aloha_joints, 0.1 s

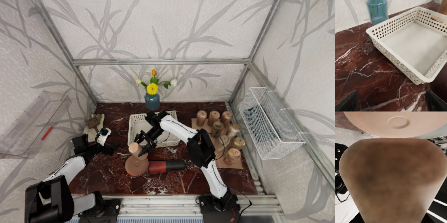R joints 42 127 112 -73 -76 93, 216 106 220, -64 73 -24, -76 -66 2, 57. L joints 17 75 30 1 46 33, 328 274 127, 68 -55 -48, -62 -78 1, 95. Camera -91 -45 878, 64 -1 -76, -4 -100 -1
[0.292, 1.309, 0.531, 0.017, 0.798, 0.580, 1.00, 0.730, 2.224, 1.960, -1.274, -1.323, 1.626, 0.60]

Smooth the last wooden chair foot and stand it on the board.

[0.292, 1.309, 0.531, 0.017, 0.798, 0.580, 1.00, 0.732, 2.195, 1.915, -1.254, -1.472, 1.622, 0.18]
